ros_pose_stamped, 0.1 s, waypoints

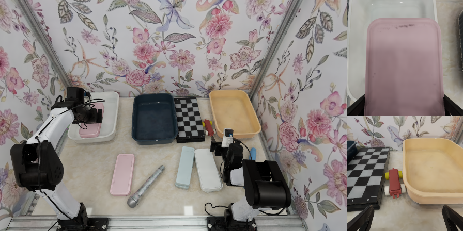R 372 -314 99, 96 -1 -28, 0 -100 1, 94. L 447 339 169, 50 5 -86, 7 -100 -1, 88. Camera -138 -58 888, 64 -1 -77, -1 -100 1
right_pose: {position: {x: 0.3716, y: -0.3143, z: 0.0988}, orientation: {x: 0.799, y: 0.002, z: 0.601, w: 0.006}}
right_gripper: {position: 0.0936}
left_pose: {position: {x: 0.4473, y: 0.3387, z: 0.1687}, orientation: {x: -0.964, y: -0.033, z: -0.262, w: 0.016}}
left_gripper: {position: 0.0879}

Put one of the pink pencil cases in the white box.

right_pose: {position: {x: 0.3716, y: -0.3143, z: 0.0989}, orientation: {x: 0.799, y: 0.002, z: 0.601, w: 0.006}}
left_pose: {position: {x: 0.4883, y: 0.3675, z: 0.1509}, orientation: {x: -0.968, y: -0.036, z: -0.249, w: 0.010}}
left_gripper: {position: 0.0470}
